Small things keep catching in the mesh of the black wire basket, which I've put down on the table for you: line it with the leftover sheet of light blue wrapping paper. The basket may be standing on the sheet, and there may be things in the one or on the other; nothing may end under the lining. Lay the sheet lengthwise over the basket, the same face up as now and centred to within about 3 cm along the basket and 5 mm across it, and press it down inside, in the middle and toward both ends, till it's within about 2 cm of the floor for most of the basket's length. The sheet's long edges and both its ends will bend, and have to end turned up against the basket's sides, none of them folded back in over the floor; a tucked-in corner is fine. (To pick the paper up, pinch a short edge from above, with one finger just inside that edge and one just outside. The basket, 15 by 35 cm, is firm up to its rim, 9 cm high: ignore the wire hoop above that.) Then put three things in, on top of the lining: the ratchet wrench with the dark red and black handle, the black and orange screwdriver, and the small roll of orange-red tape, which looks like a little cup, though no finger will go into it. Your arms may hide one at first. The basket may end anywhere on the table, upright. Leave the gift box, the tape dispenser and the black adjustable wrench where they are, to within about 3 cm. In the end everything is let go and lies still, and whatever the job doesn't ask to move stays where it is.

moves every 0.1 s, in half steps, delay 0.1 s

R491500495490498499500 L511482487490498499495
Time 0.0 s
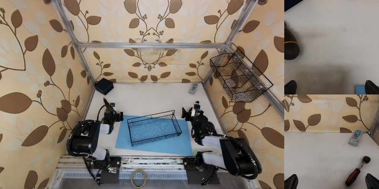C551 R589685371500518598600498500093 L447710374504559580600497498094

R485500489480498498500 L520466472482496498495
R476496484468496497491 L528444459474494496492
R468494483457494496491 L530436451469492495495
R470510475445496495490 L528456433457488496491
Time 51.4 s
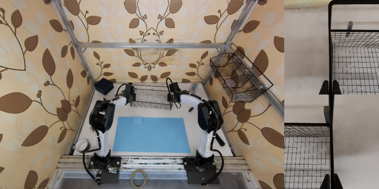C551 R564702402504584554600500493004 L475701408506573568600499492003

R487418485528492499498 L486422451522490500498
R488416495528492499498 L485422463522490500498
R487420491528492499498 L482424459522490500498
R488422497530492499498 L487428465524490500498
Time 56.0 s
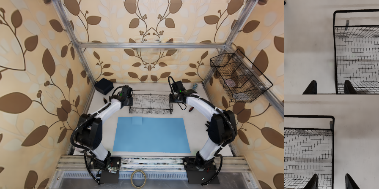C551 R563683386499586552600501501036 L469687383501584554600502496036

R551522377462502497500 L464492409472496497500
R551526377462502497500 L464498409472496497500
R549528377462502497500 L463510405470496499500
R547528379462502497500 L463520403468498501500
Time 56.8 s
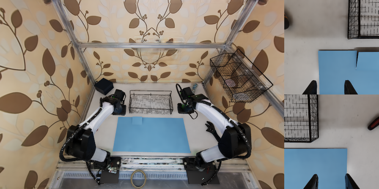C551 R574687360500596529600501498036 L459689358500596529600500498036

R541536378464498499500 L468524407470500501500
R531528403470498499500 L478516430478500500500
R530526411470498499500 L480514436478500500500
R527526415472498499500 L483514439480500500500
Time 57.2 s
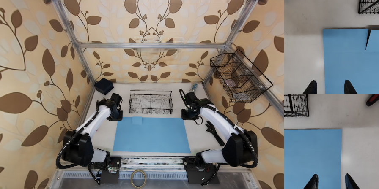C551 R578689350499598521600501498036 L455691348501598518600500498036

R528528411470498499500 L481516440480500500500
R523522420474498498500 L483512447482500502500
R519518426476498498500 L486510455486500501500
R520518430476498498500 L488510459486498501500
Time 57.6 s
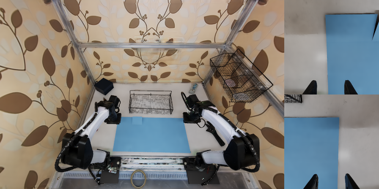C551 R580691344499599515600501499036 L453693343500599511600500497036

R520518432476500498500 L488510459488498501500
R520518434478500498500 L489508463488498501500
R518518434478500498500 L489508463488498501500
R518518434478500498500 L489508465488498501500
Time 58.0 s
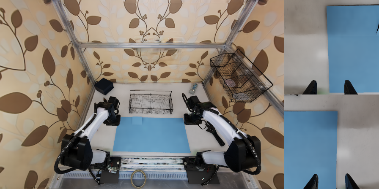C551 R581692341499599513600501498036 L452693340500600508600500497036

R516518434478500498500 L489508463488498501500
R515516440478500498500 L491506469490498501500
R513514445480498498500 L494504472492498501500
R512512451482500498500 L496504478494498501500
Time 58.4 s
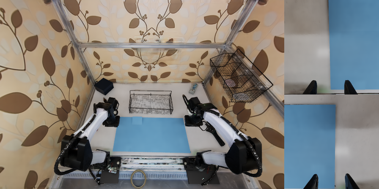C551 R582693339500599511600500498036 L451694338500600505600500497036

R512512453482500500500 L496504480494498501500
R512512453482500500500 L494504480494498501500
R512512453482500500500 L494504480494498501500
R508510457484500497500 L496502482
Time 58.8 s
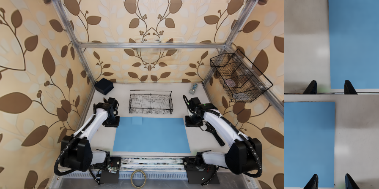C551 R583693337500600508600500498036 L450694337500600504600500498036

R505506469488498499500 L499502488
R502504482492500499500 L499500494
R501502492
hold
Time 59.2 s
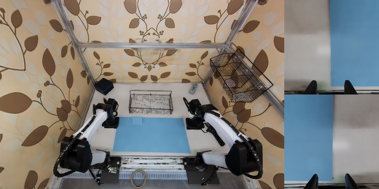C551 R584694333500600503600500499036 L450694335500600503600500498036

hold
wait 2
R500526502 L500526500
R500552502 L500552500
R500576502 L500576502
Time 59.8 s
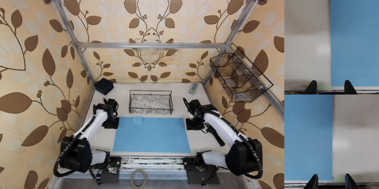C551 R584697331501600501600499499036 L450698333500600501600500498036

R497582512 L503580512
R496558522508500501500 L504556522508500499500
R495550529510500503500 L504552526508500499500
R495544529512500503500 L504546528510500499500
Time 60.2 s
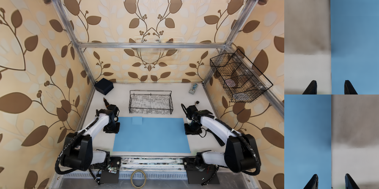C551 R584708330501600499600499499036 L450708332500600500600500498036

R498548520508500501500 L504552520506500499500
R498536518508500501500 L501540516
R498530520508500501500 L502532518
R498526520508500501500 L502528518
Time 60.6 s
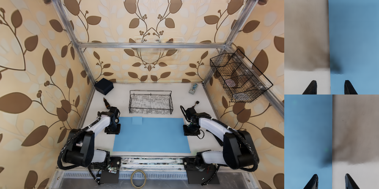C551 R584714330501600501600500498036 L450714333500600501600500498036

R497526516 L501528514
R499520514 L501524512
R499518514 L501520512
R499518512 L501522510
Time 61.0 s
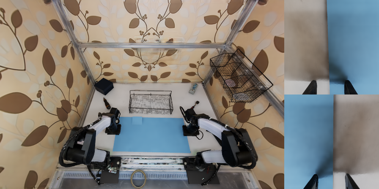C551 R584718331500600502600500498036 L450718333500600502600500498036

R499522510 L501524508
R499522510 L501526508
R501522506 L501524506
R501522506 L501524506
R501522506 L501524506
R499522506 L501524506
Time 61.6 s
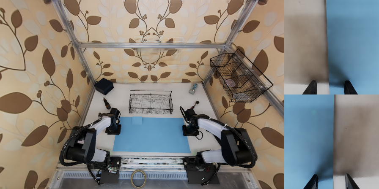C551 R584718331500600502600500498036 L450718333500600502600500498036

R499522506 L501524506
R499522506502498500465 L501524506500500502464
R499522506502500500465 L501524506500500502464
R512520503501500494485 L488524505501498508485
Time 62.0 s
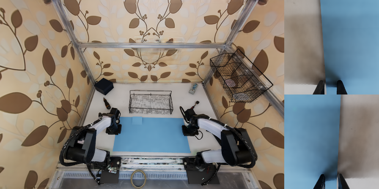C551 R584718331499600502600501498008 L450718333501600502600499498008

R500500500500500500493 L500500500500500500493
R500500500500500500493 L500500500500500500493
R500500498498500500493 L500500500500500500493
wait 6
R500476500 L500478502
R500454500 L500456502
R500414500506500499493 L502416502506500499493
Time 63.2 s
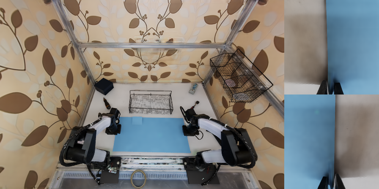C551 R583717331498600501600502499008 L450717333501600501600499499008

R500382502510500501493 L503384508512500501493
R502366498512502499493 L500366504514500501493
R503366490508502499493 L498364496508500501493
R504372482504502498493 L495368486504500504493
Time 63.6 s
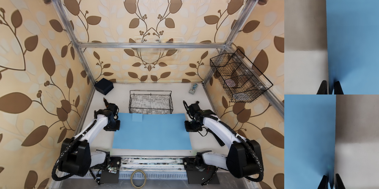C551 R583697334497599511600504499008 L451697336503599512600497499008

R504372480504502496493 L495370484504500504493
R504384480504502496493 L492384483
R506398481504502496493 L491398485505500506493
R508438481 L491438485
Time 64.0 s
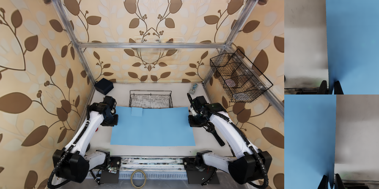C551 R582678334496599515600504499008 L452678336504599516600497498008

R509468483 L491468487
R507488487 L491486491
R506490495 L492488501
R504488502506502495493 L495486507
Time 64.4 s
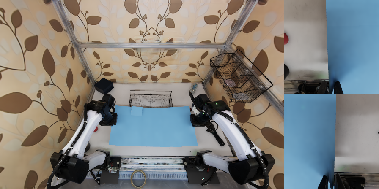C551 R583675331497599512600503499008 L451676333503599513600497499008

R504488504506502497493 L495486509506500503493
R505488506506502497493 L495486509506500503493
R504490504 L497490506
R504494504 L496494504
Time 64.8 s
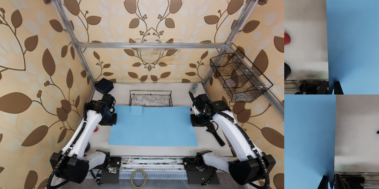C551 R583674332498599514600502499008 L451675334502599515600499498008

R502498502
hold
hold
hold
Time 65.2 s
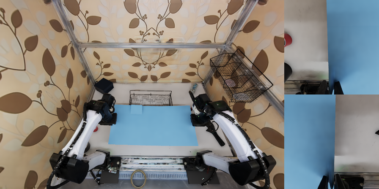C551 R583674332498599515600502499008 L451674334501599516600499498008

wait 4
R500504522 L500504522
R500506544 L500506546
R500510568 L502510572498502500493
R499514582 L502514590
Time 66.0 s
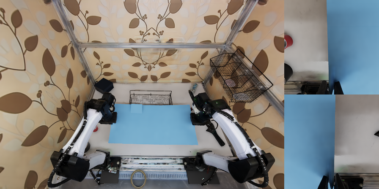C551 R583674336499599514600501498008 L451674338500599515600500498008

R500514588500500502493 L503514596498502498493
R498510591 L502514594
R498510591500498502493 L502514592
R498510589 L504516590
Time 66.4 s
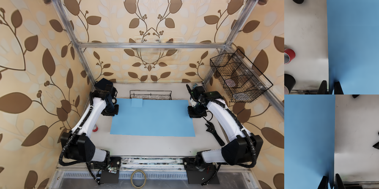C551 R584676349500599512600500498008 L451676353499599514600501498008

R498512589 L504516590
R500514586498498504493 L504516592498502496493
R500514586 L504516592497502494493
R500516584 L504518590495502494493
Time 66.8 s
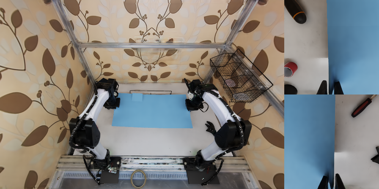C551 R584677364500599513600500497008 L451676368499599514600501498008

R497518583 L504520584495502494493
R497516581496498504493 L503522578493500495493
R497522577494498505493 L505530574491500495493
R498528572492498505493 L504536570490500495493
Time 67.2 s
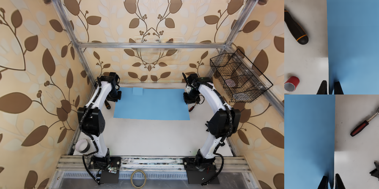C551 R584678379500599514600500497008 L451677383499599516600501497008

R499546556486498505493 L505552556484502495493
R500554542482498506493 L504562540479500494493
R498548520484498505493 L502554518479500494493
R497546510484498505493 L501552508481500494493
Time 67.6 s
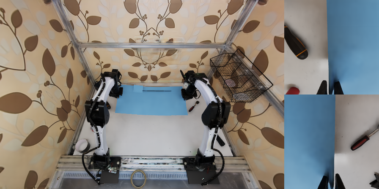C551 R584684388501600509600500497008 L451684393499599511600502497008

R497540506486498505493 L502548504483500493493
R497540510488498505493 L501548506486500495493
R499538506489498507493 L502548504486500495493
R498536502491498507493 L502546498488500495493
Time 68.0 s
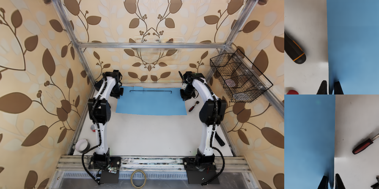C551 R584689390501600505600499497008 L451688394499600507600502497008

R498532500493498507493 L502540498490500495493
R496530500495498507493 L502540496491500495493
R496536500495498507493 L502544496491500495493
R496542498495498507493 L502550496491500495493
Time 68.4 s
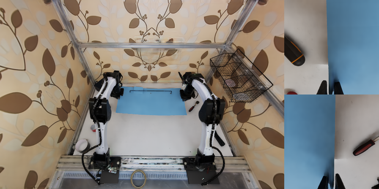C551 R584690390501600505600499497008 L451690395499600507600502497008

R496546498495498507493 L501548494491500495493
R496540498495498507493 L501542494491500495493
R496530498497498506493 L501534494491500495493
R496526498497498506493 L503530494491500495493
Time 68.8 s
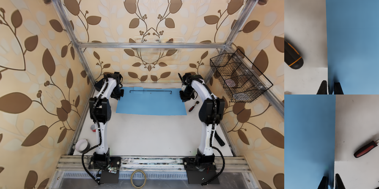C551 R584692390501600505600499497008 L451692395499600507600502497008

R496524496495498507493 L503528492491500495493
R496522496495498507493 L503528492491500495493
R496520496495498507493 L503528492491500495493
R496520496494498505493 L503526492491500495493
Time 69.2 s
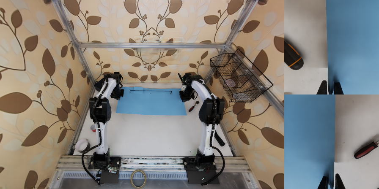C551 R584693390500600504600500497008 L451693395499600506600502497008

R496518496 L501522492491500495493
R496512498 L501516494494500497493
R496506500 L504508496
L504502498
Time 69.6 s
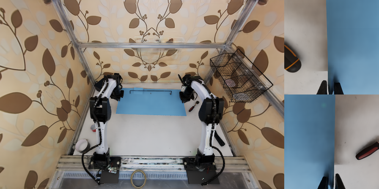C551 R584696390499600502600501497008 L451696394500600504600500497008

L504500498
L504500498
L504500498
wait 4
L502500498500500500519
L500500498500500500519
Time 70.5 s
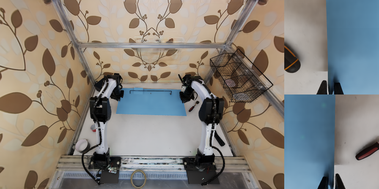C551 R585696390499600502600501497008 L451696394501600504600499497011

L502480500502516500516
L504458502506532501500
L510452505508546503500
L515452511512554503500
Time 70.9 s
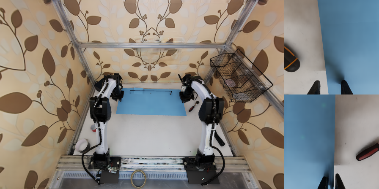C551 R584696390498600502600502497008 L452694394502600502599499487027

L529460509512558501500
L543466508514560501500
L559468511516560499500
L568468514518560498500
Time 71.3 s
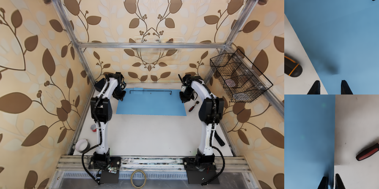C551 R584696390498600502600502497008 L458693393503600503592499461027

L572468516518560496500
L570468518520560494500
L570470522520558494500
L572478522517558492500
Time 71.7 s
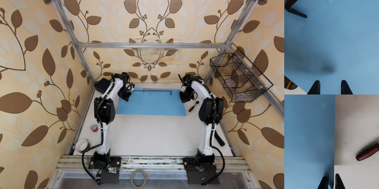C551 R584696390498600502600502497008 L469691392506600504577498436027

L576484521517558492505
L580494519513558493505
L574500517511558493500
L568500520513560491500
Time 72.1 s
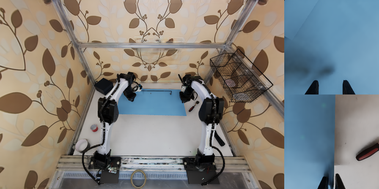C551 R584696390498600502600502497008 L481691394511599506556499417031

L547500514511560491500
L533498513511560489500
L521500514511560489500
L515504515509560489500
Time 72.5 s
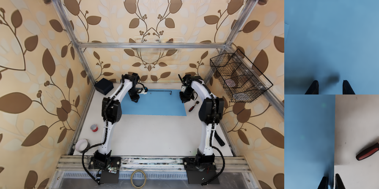C551 R584696390498600502600502497008 L488694393516599502530498405031

L509510515509560489500
L505512516509560487500
L501518512507544493500
L503526512506528497500
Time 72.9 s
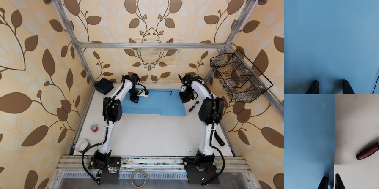C551 R584696390499600502600502497008 L489697393520598499504498400031

L503536512506516501500
L503546510505508506500
R500498502502500500519 L503540510505506506500
R500498502502500500519 L499528512505504506500
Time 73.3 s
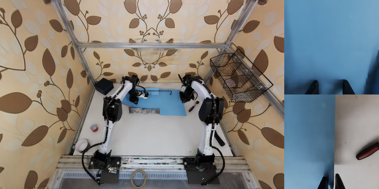C551 R584696390498600502600502497011 L488702393519598498499498400031

R498480502504484500516 L499516514507502505500
R494460503504466500500 L497510512506502503500
R488456503506452499500 L497508512506502503500
R482462500504444500500 L499504510506502503500
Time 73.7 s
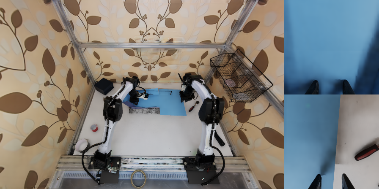C551 R584691392498600506600501507027 L488704394518598498498498400031

R469482493500442498500 L499502512506502503500
R459488492502440498500 L499502510504502502500
R443492495502440500500 L499502508
R434496498502440500500 L501502508
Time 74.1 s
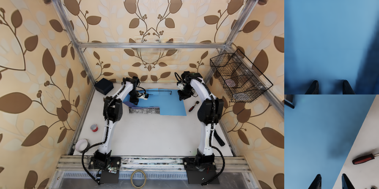C551 R578689392498600507594500534027 L488704394517598499498499400031

R430496502502440502500 L501500506
R430500502502440502500 L500498504
R432504498500442502500 L500496504
R432506498500442502500 L500494504
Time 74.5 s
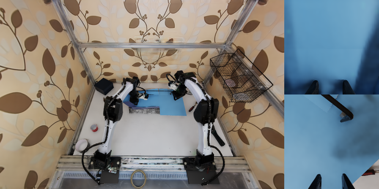C551 R566688393495600508580499560027 L488705395517599499497499400031

R430508498500442502505 L502494504
R426512499500442504505 L502496502
R432514498500442504500
R438516498498442504500
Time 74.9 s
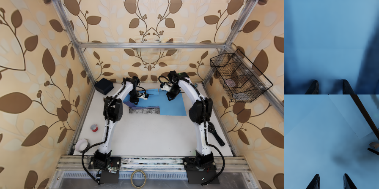C551 R554689394492599509560498580031 L488704395517599500497500400031

R455516496498442504500
R471516495498442504500
R487520491498440504500 L500502498
R491520493498440504500
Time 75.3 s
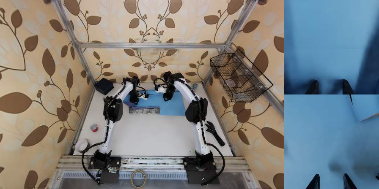C551 R548691394489599507536498593031 L488704395517599500497500400031

R493528493496438504500
R495538494494438505500 L500502498500500502500
R500556496494456503500 L500512498
R502564496496472500500 L498520498500500504500
